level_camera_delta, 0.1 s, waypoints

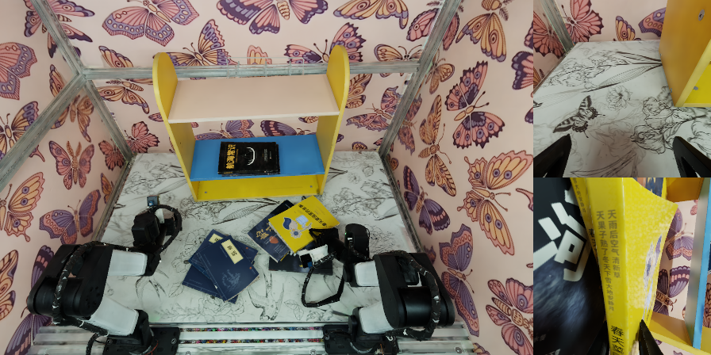R 146 832 434, -56 45 70, -21 -89 40, 24. L -374 800 505, -15 38 91, 99 9 13, 94. Camera 882, -1 77 64, 100 1 0

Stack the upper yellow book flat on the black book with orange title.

R501473508513503508483 L500500500500500500500
